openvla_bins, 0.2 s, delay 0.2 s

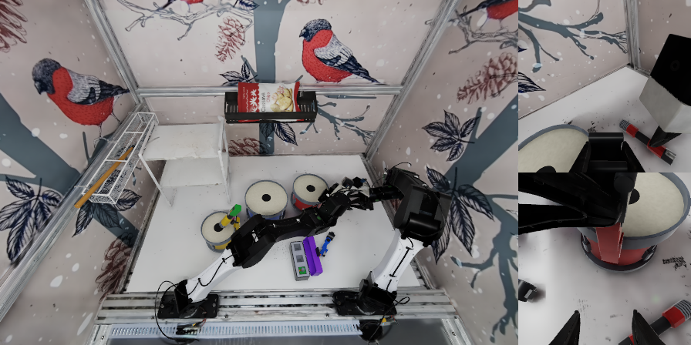R 387 120 910, -75 28 61, 24 -73 63, 44. L 320 66 866, 42 -53 73, 86 49 -14, 25. Camera 879, 0 -65 -76

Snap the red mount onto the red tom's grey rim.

128 128 128 128 128 128 120 128 128 128 128 127 128 0
